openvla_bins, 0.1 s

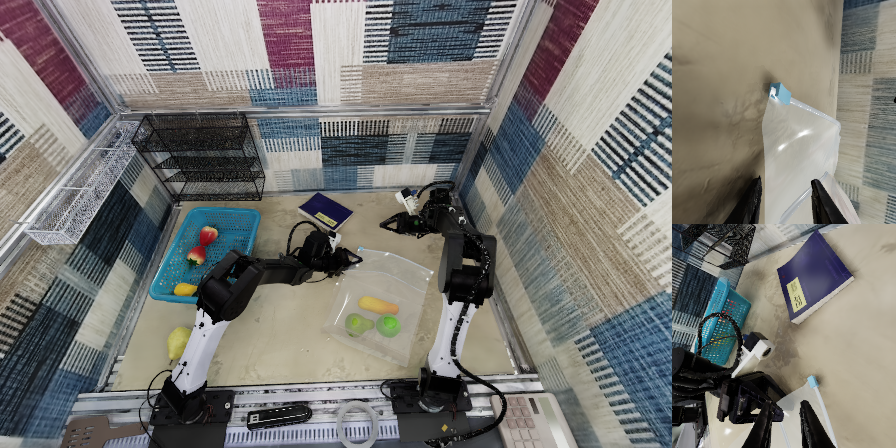R 161 5 958, -84 5 53, 53 14 83, 20. L 67 131 987, 87 7 49, 45 -55 -71, 35. Camera 883, -2 -62 -79

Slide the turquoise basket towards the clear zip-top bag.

128 128 128 128 128 128 56 128 126 127 130 128 127 99
